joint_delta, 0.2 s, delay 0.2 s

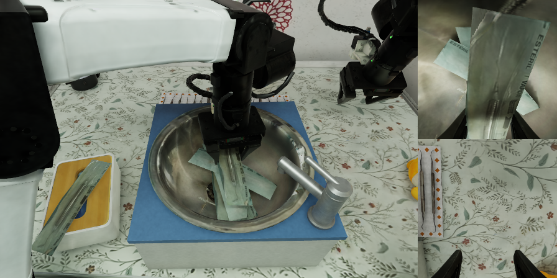R joints 0 105 85 -53 -1 0, 417 -308 120, 33 -1 -94, -1 -100 1, 59. L joints -52 119 105 -77 0 -65, 245 -11 115, 1 0 -100, 21 -98 1, 45. Camera -71 13 486, 70 3 -72, 3 -100 -2

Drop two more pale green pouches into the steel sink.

R500500500500500500501 L500505505492502500529
